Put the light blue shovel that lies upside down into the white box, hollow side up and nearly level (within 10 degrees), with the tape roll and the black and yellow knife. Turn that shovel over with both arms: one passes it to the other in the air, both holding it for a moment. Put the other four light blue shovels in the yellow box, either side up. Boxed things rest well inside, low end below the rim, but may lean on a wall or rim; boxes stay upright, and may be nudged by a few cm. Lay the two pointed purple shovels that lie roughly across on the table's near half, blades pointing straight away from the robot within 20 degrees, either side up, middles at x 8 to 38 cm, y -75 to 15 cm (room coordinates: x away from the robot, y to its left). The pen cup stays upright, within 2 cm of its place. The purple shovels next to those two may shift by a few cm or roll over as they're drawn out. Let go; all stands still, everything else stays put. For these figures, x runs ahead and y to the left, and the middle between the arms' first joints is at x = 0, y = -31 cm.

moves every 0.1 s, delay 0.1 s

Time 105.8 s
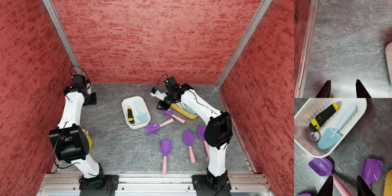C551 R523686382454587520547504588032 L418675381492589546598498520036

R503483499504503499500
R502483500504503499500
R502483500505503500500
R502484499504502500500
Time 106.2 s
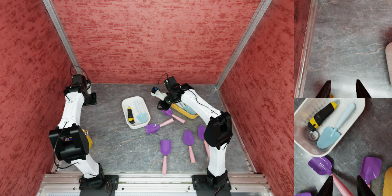C551 R524686382456587521549503587032 L418675381492589546598498520036

R500487498504501500500
R499494498
hold
R500504500
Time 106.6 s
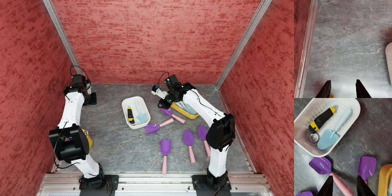C551 R524681382456586526550500587032 L418675381492589546598498520036

R500504501
R500504501
R500504501
R500504501
R500504501
R500504501
R500504500
R500503501
R500503501
R500503501
R500503500
R500503500
R500502500
hold
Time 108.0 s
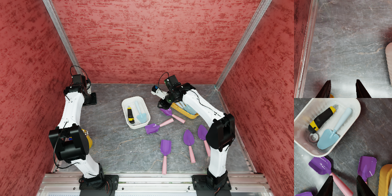C551 R524681382456586526550500587032 L418675381492589546598498520036

hold
hold
hold
hold
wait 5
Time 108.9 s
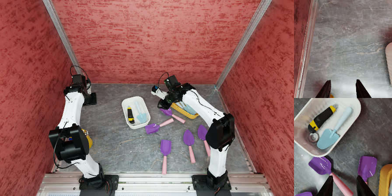C551 R524682382456586525550500587032 L418675381492589546598498520036

hold
hold
